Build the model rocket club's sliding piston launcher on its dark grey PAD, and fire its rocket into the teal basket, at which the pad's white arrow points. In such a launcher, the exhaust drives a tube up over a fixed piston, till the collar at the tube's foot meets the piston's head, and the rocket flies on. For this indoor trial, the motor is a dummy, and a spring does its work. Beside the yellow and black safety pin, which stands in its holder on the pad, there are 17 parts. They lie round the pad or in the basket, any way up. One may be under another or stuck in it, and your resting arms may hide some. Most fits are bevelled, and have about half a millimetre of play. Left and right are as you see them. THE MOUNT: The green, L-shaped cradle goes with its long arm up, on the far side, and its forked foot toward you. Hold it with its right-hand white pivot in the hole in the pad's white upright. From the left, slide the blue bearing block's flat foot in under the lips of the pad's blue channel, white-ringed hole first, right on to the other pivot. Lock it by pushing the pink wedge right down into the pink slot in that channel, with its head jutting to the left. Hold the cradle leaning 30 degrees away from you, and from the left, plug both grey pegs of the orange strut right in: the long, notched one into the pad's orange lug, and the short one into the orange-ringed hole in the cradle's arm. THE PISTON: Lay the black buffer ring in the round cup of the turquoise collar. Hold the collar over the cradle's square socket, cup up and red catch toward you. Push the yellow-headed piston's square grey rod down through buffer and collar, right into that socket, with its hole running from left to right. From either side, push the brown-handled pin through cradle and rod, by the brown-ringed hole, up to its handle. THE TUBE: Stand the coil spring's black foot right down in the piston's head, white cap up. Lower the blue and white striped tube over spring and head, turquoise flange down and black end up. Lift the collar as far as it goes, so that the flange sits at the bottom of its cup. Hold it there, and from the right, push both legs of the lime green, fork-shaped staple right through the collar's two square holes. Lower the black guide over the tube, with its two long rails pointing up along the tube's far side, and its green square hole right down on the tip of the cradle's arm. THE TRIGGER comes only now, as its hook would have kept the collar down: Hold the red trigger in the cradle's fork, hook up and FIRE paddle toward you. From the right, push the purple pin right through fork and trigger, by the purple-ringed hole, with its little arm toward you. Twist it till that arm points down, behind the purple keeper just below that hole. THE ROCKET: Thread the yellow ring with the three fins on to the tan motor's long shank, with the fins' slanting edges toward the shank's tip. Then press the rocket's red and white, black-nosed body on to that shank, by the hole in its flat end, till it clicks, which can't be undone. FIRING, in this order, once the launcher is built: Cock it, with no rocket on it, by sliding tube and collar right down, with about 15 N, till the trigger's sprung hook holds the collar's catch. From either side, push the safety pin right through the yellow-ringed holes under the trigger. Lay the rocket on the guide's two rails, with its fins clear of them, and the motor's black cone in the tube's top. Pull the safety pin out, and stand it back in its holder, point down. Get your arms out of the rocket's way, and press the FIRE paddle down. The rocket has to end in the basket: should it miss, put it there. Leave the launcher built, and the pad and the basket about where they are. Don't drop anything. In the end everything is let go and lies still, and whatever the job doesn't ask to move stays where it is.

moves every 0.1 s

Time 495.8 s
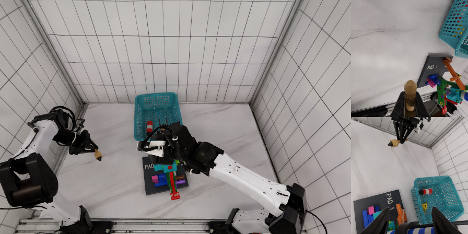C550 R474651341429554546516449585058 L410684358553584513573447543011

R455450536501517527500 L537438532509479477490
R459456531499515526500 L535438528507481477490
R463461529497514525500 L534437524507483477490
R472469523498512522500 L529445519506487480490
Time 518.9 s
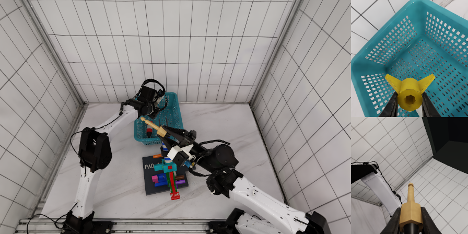C550 R489616333416462539553427543026 L469688426513575565580531449029

R534503484519497510490 L471481541519496511490
R534506479519496508490 L469481540518495512490
R535507474520495507490 L467480539518495513490
R534510472520494506490 L467479537518495513490
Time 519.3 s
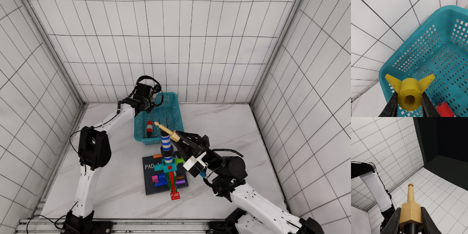C550 R498619330419451532558424531026 L461684435505566575577545455029

R523506477514495504490 L460481530513496515490
R512502482509495502490 L454484523509497518490
R504501489503496501490 L459488516506498516490
R502505496 L458493505500500517490
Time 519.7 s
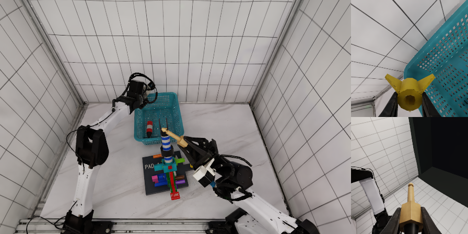C550 R504618324420443521560423521026 L448680442493559580569561461029

R501508500497498499490 L458496494495502518490
R500510503495499499490 L465497490494502516490
R500509503495499499490 L462495481491503516490
R500507504496500499490 L460489475489504516490
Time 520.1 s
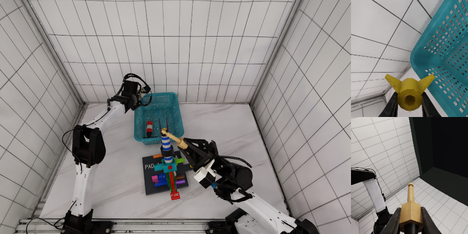C550 R504620324420444521559423524026 L438684440487565575558567453029

R500503503 L464483475491503514490
R500502503 L464476471491504512490
R500501502 L467476466490505511490
R500501502 L467478462488506510490
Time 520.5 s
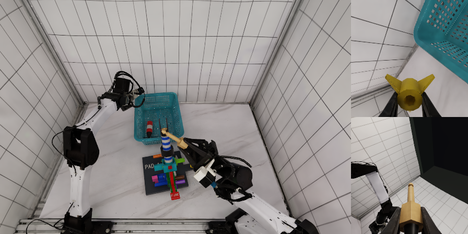C550 R504620324419445521559423525026 L428679433482570569547568444029

L475470462491505505490
L484465462493505500490
L493461462495505496490
L497470470497504496490
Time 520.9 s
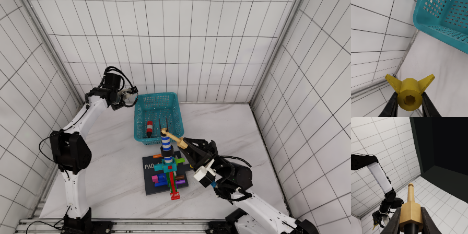C550 R504620325419445522559423525026 L423670424484574565543565437029

L501469473499502493490
L505466474500501491490
L508460472501500488490
L506461477503499489490
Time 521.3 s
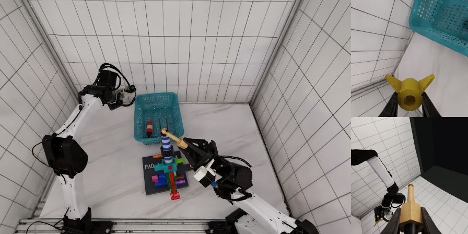C550 R504620325419445522559423525026 L425663418490576564545560435029

L508455475505499487490
L509454473505499486490
L511452470504499485490
L509459475504499487490
